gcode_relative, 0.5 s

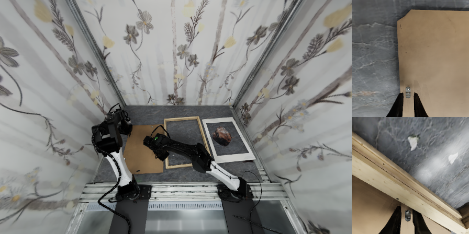R 210 151 16, -2 -2 -100, -69 -72 3, 17. L 396 441 29, 1 0 -100, 8 -100 0, 15. Camera -55 61 802, 63 -1 -77, -1 -100 1

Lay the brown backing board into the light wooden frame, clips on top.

T2 G91 G1 X-0.5 Y-1.2 Z-0.4 A0.2 B0.2 C0.0 S16.1
